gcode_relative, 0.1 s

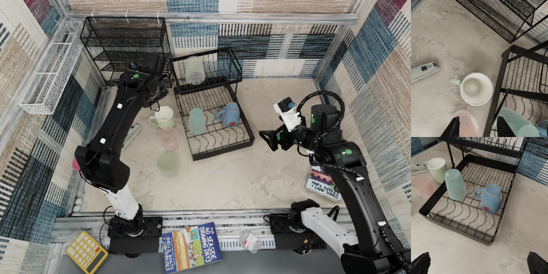R 252 -192 294, 68 51 -53, 61 -79 0, 93. L 420 223 271, 56 16 -81, 52 -83 19, 37. Camera -156 28 920, 51 0 -86, -2 -100 -2

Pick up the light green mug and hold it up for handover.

T1 G91 G1 X0.0 Y0.0 Z0.0 A0.0 B0.0 C0.0 S92.9
T2 G91 G1 X0.6 Y4.3 Z-10.9 A-0.7 B2.6 C1.3 S36.0
